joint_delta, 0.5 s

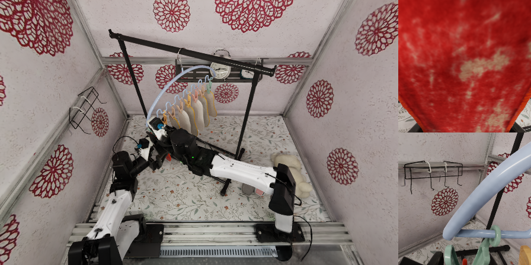R joints 65 111 101 7 17 -6, 292 225 380, 66 75 -5, 75 -65 14, 36. L joints 7 54 23 22 47 5, 302 218 241, 75 -65 -10, -65 -76 2, 64. Camera -121 49 865, 64 0 -77, -1 -100 0

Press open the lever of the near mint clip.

R497503508505497499499 L500500500500500500496
